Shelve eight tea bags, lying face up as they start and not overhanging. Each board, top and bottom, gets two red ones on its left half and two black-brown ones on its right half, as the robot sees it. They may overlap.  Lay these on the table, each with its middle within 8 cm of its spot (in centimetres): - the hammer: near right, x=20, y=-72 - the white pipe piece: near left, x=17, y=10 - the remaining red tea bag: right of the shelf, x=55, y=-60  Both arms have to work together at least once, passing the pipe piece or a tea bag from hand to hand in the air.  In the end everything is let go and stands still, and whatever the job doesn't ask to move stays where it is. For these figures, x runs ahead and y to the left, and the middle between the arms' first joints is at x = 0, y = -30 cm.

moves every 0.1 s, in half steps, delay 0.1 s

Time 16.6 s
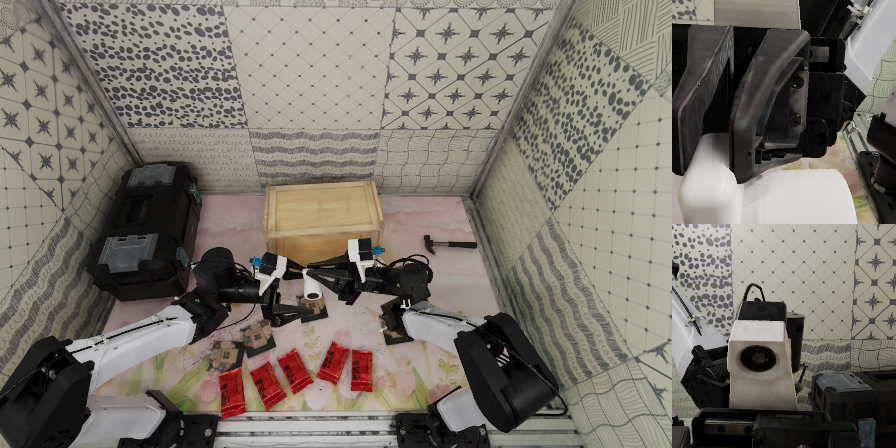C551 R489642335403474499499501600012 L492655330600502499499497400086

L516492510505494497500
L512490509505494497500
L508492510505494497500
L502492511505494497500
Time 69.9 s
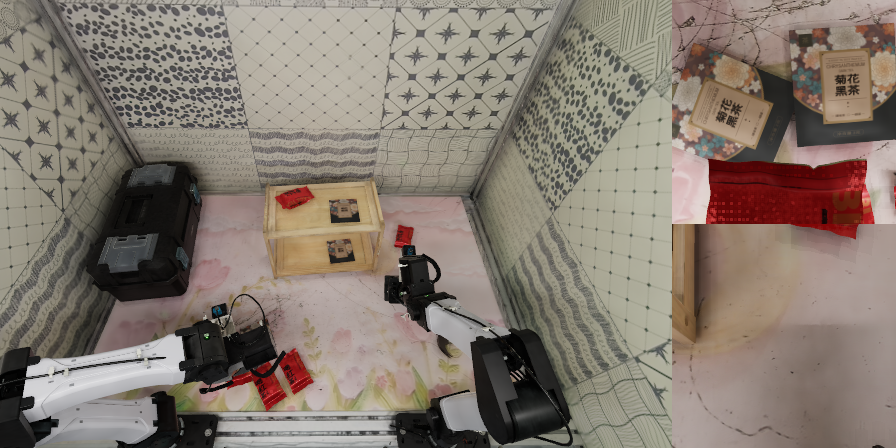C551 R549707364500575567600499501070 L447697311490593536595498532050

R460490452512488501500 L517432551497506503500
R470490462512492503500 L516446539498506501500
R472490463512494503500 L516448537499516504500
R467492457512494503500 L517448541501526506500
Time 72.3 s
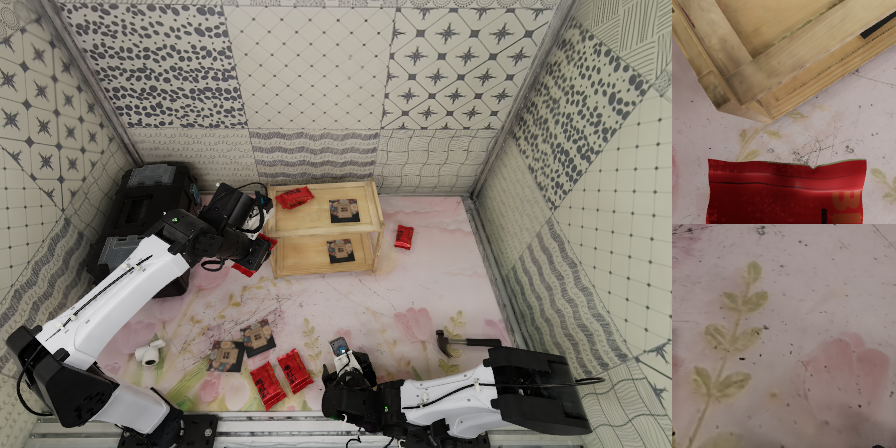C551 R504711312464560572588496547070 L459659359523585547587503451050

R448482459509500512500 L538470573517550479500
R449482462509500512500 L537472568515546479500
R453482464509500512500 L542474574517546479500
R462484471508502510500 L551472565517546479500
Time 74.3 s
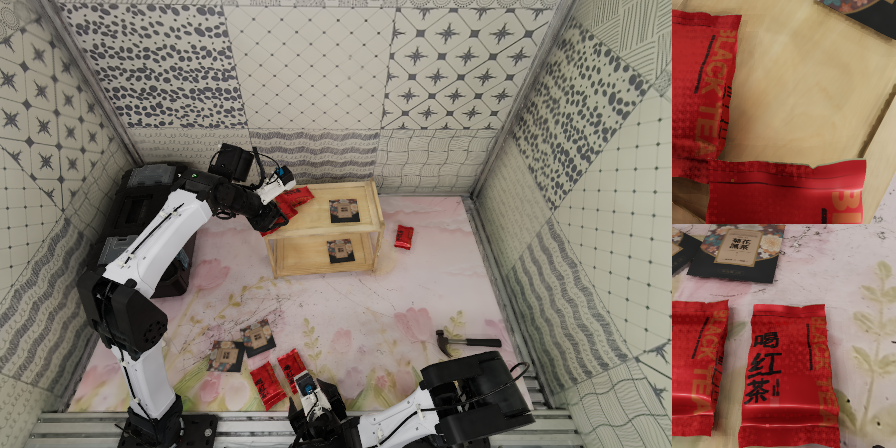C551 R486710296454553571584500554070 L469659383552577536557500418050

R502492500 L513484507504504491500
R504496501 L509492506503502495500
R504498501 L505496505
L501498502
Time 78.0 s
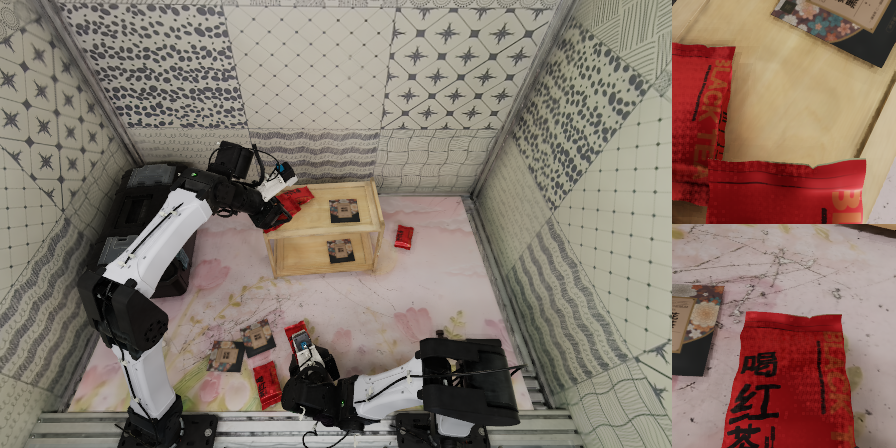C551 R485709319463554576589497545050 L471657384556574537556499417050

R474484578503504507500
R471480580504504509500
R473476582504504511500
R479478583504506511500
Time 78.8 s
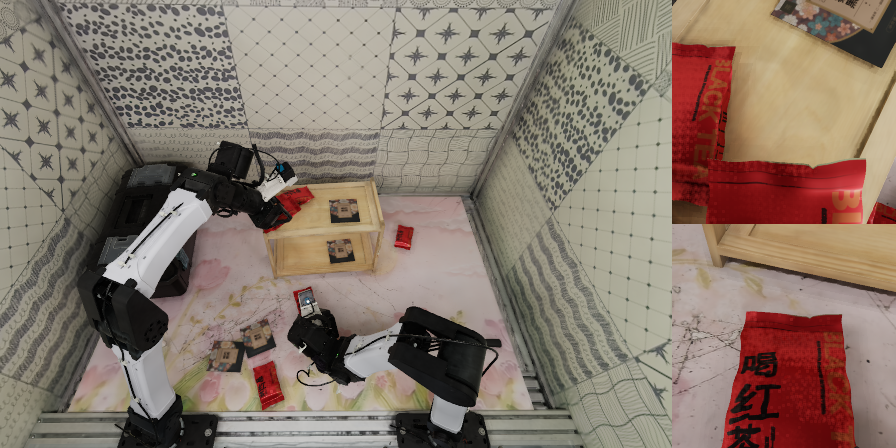C551 R486712344472555579593496536050 L471657384556574537556499417050

R472474551506502510500
R471474553504502509500
R477474544504502507500
R477474538504502507500
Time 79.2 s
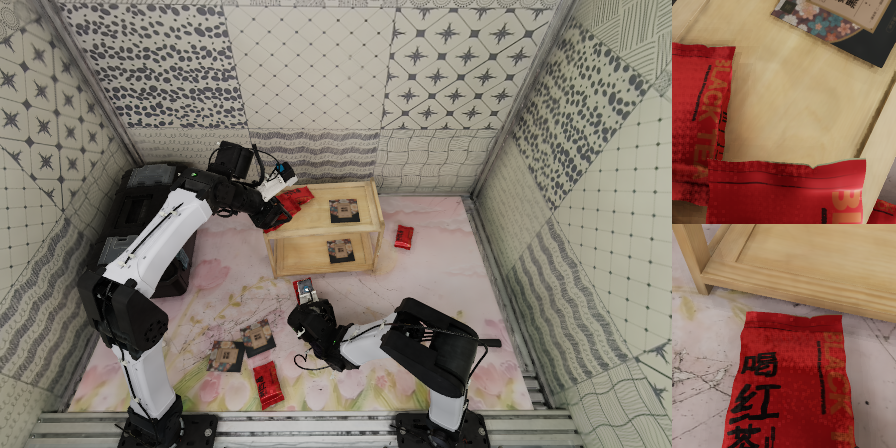C551 R484711351473554579594497534050 L471657384556574537556499417050

R477480529505500505500
R479482528505502505500
R483482529505502505500
R481478528505502505500
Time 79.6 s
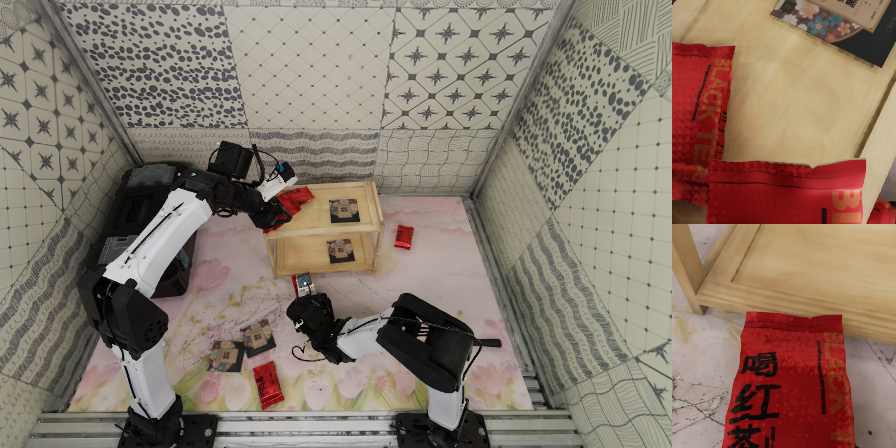C551 R483711355473554580594497534050 L471657384556574537556499417050

R481478528504502507500
R481478528504502507500
R485482521503502505500
R486482515503502505500
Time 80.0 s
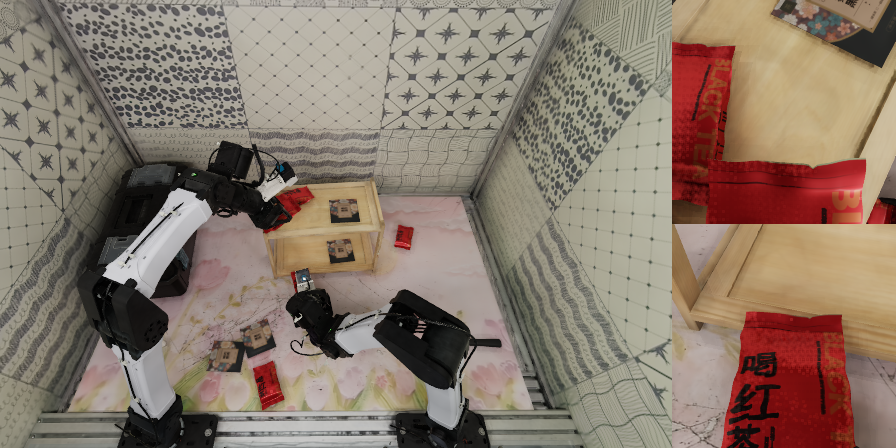C551 R482711358473554580594498533050 L471657384556574537556499417050

R485480511505502505500
R488482509
R488482509
R488482509503502505500
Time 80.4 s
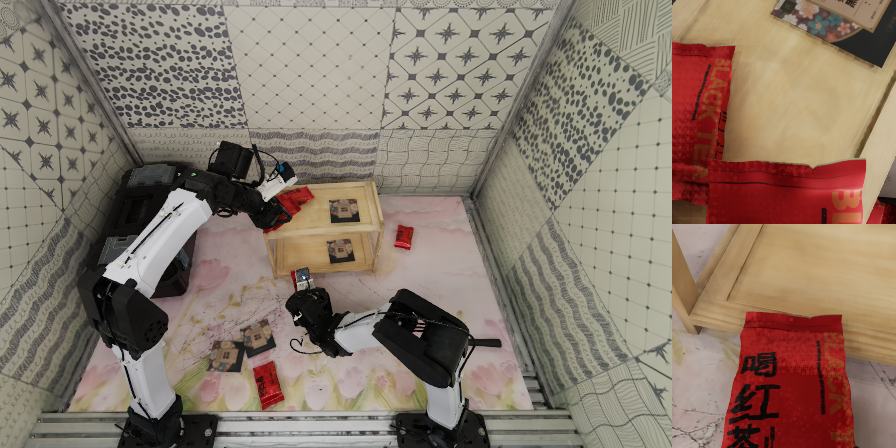C551 R482711358473554580594498533050 L471657384556574537556499417050

R489482510
R494488507
hold
hold
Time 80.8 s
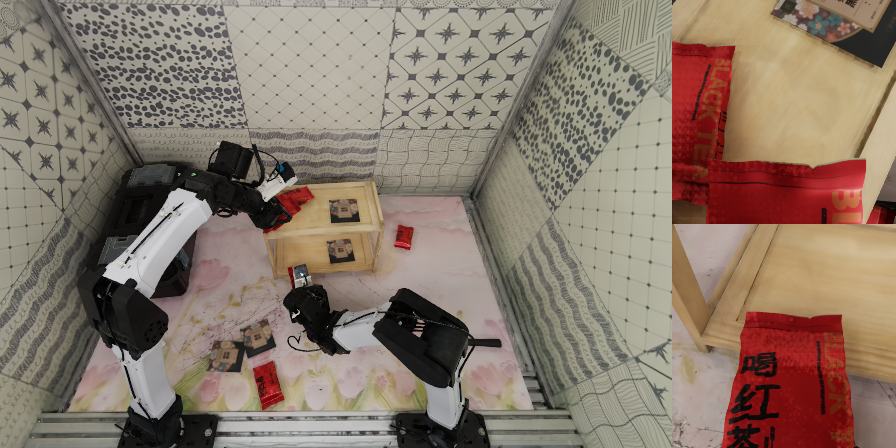C551 R480708360472552581594499533050 L471657384556574537556499417050

hold
hold
hold
hold
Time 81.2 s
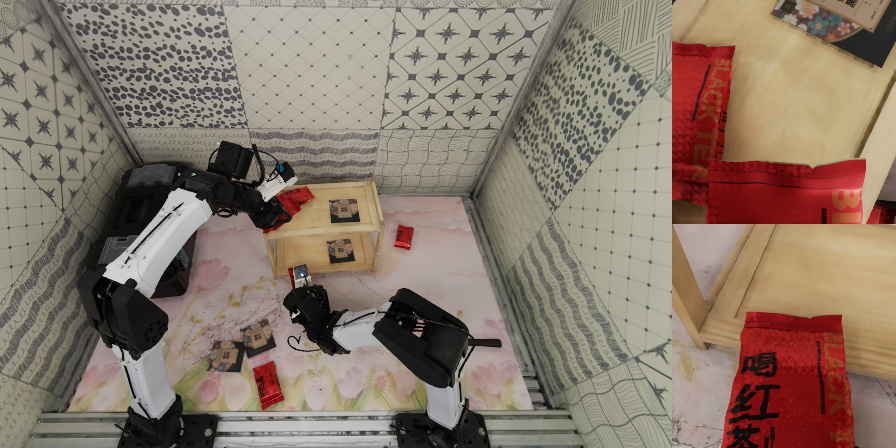C551 R480709360473553581594499533050 L471657384556574537556499417050

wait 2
L520502513
L539504526
R493504521 L555510536
R486508542 L564522533
R480516559 L556532525
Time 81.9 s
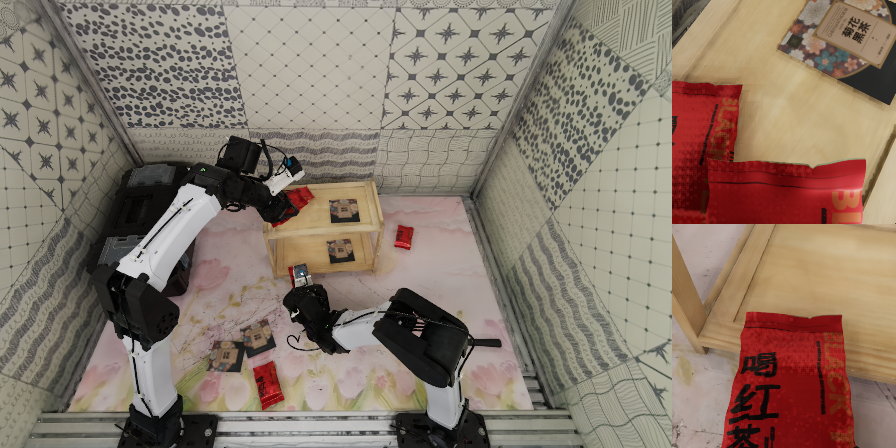C551 R480708361473552581595499532050 L476656389557573538555500417050

R477522562 L544534523
R474520560500492498500 L527530515
R469516561500490498500 L518524512
R469512561500490498500 L512514509
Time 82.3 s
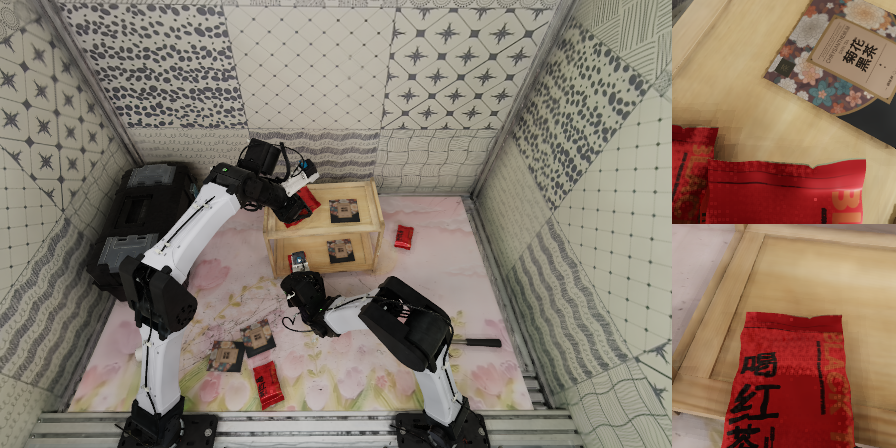C551 R478711372476552582596499529050 L483661392556575536555498417050

R467508562498490500500 L511506507
R471510553499490498500 L509508504502500500514
R475514544497492497500 L508510502502500500514
R483522527495492495500 L504498499502502500510
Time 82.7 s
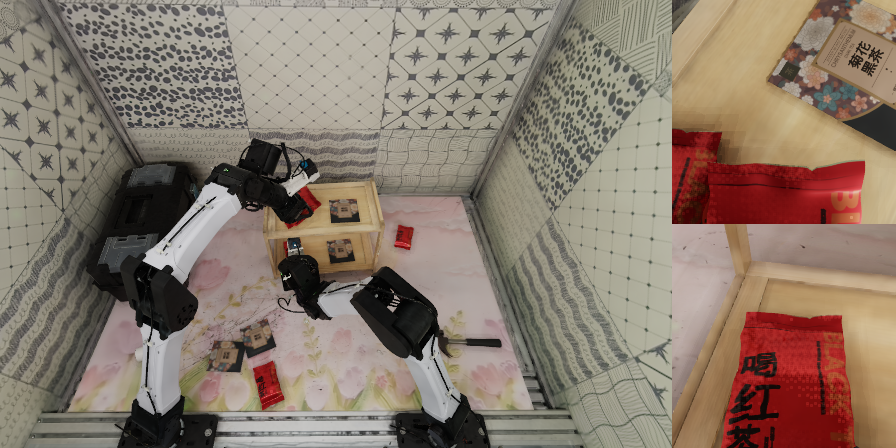C551 R473710384474550583596501529050 L483661393556574537556499417058

R486524517495492495500 L501488496
R490524506495492495500 L483472484
R494520501495492495500 L467458474
R495516497497492495514 L448462459
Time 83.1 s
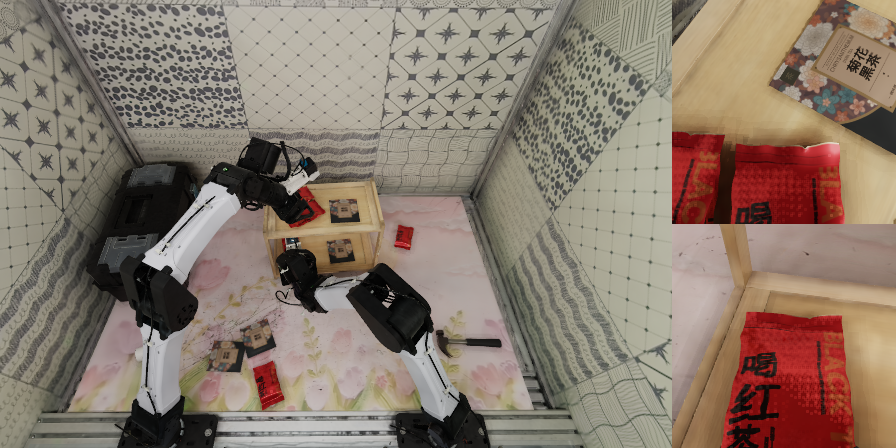C551 R472711387474550582596500530050 L483660393556574537556499417063

R495514497497492495514 L435454446502504500500
R499510485497492497509 L426456431502508499529
R504508474497494497500 L431462426505514497529
R514506450499494498500 L440480422505518497515
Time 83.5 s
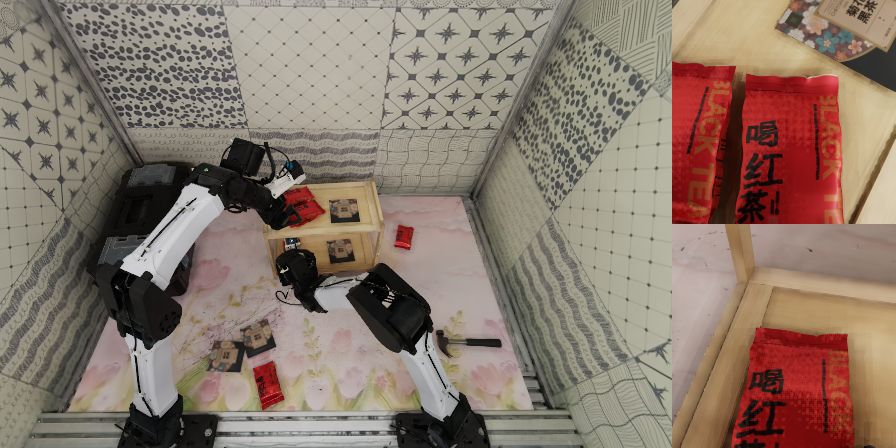C551 R472712387474551582595500531063 L473658386554576535557498418085

R523502429 L448492422502522499500
R523476417 L457496422504522499500
R523472409 L459494421505524497500
R523462411 L460498415505524497500
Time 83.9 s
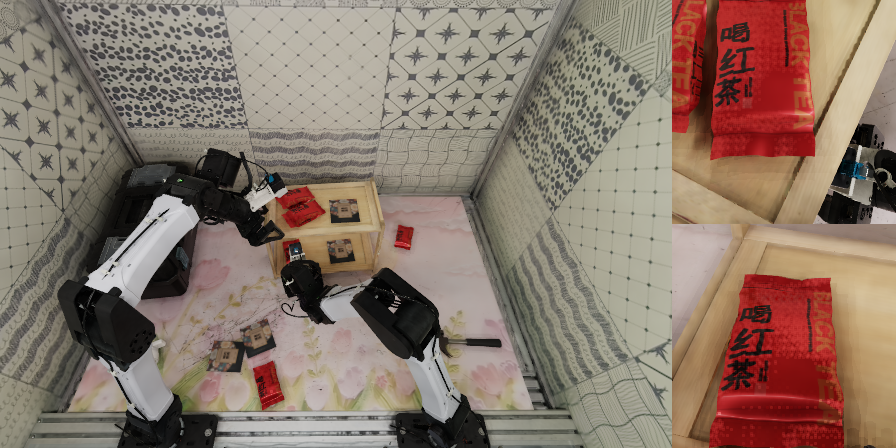C551 R476714377474554580595498533063 L464659376555577531551497414092

R525452420503502505500 L460498417505524497500
R521450421504502507515 L462508417505524497500
R520458416505502505515 L464518418503526497500
R515474409501502502507 L463528420502526499500
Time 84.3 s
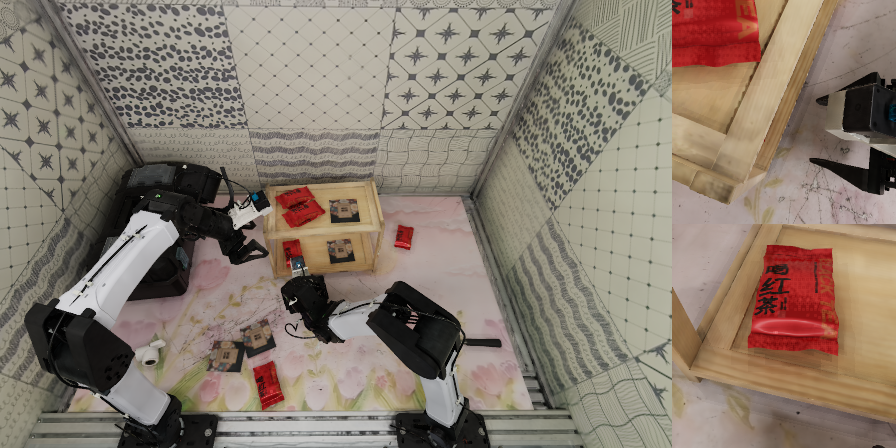C551 R478708364472553580594498534074 L456662365557578526544498410092

R513486409 L465532422503526497500
R511490410 L466536424503526497500
R511492410 L468536425503526497500
R511494410502504500500 L472538428503528497500
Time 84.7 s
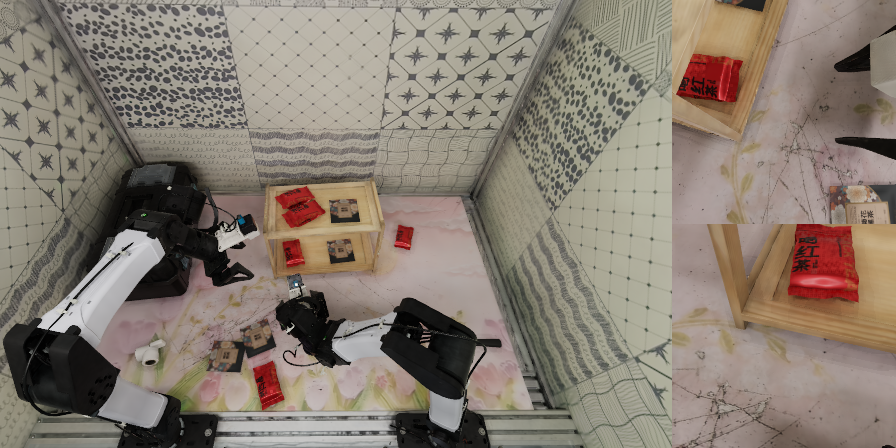C551 R477706350470552580593499536078 L449669355558579521536498407092

R510496412 L472540428503528497500
R512498414 L472544428503528497500
R509498416502506500500 L472544428503526497500
R511500416500506500500 L474544428503526497500
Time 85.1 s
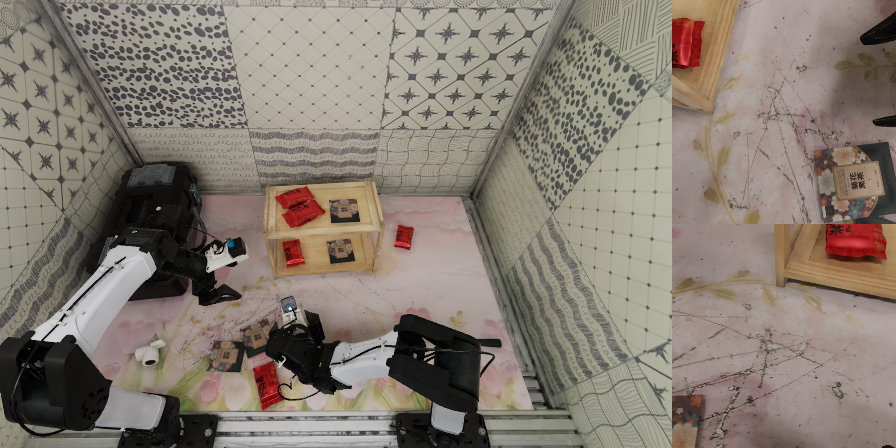C551 R475706335468552579592499538078 L443678346559580515527498404092

R511502416500506500500 L476544429503526495500
R511502418502508500500 L476548429501526494500
R506498419502508500500 L476548429501526494500
R502496420504508501500 L476548429501526494500
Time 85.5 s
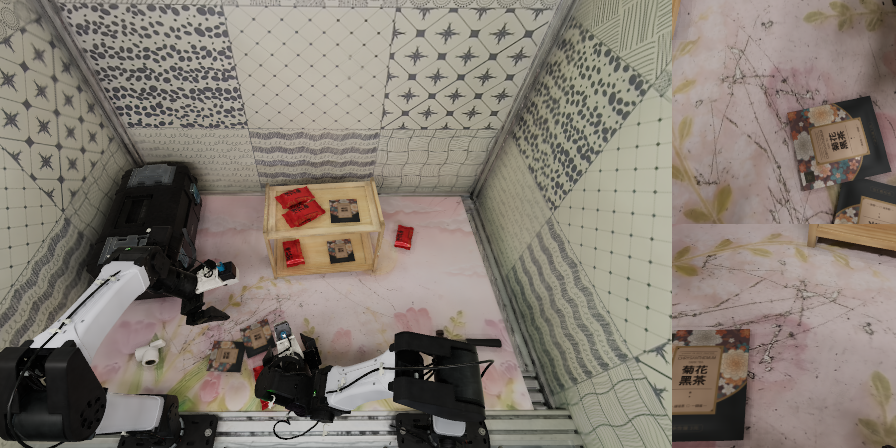C551 R473707320466553578592499540078 L437688338559580510518499402092

R502502422504508499500 L478548429501526494500
R506512423503508497500 L478548429501526494500
R509516426503508495500 L479548429501524494500
R515512454505508495500 L488530446501518494500
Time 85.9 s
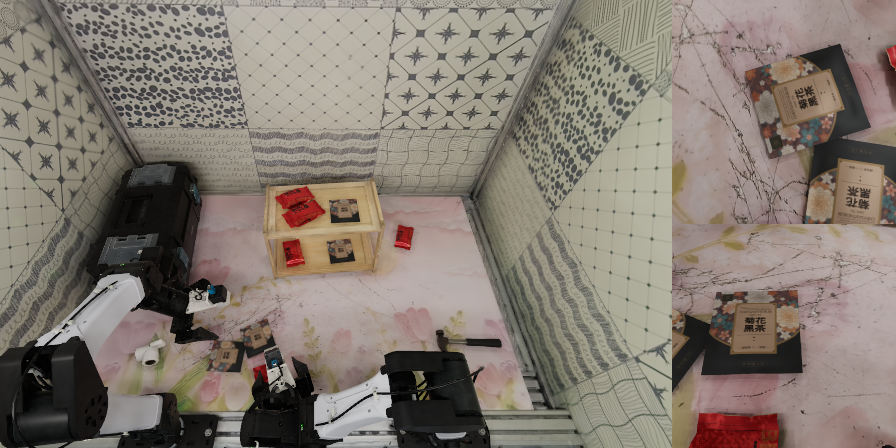C551 R469706305465553577591502541078 L431697330559581504509498400092

R515508462505508495500 L491528451501518494500
R516508467508508494500 L492526457503516497500
R509506461507504496500 L488530454499514496500
R512506468507502496500 L493524459499512498500
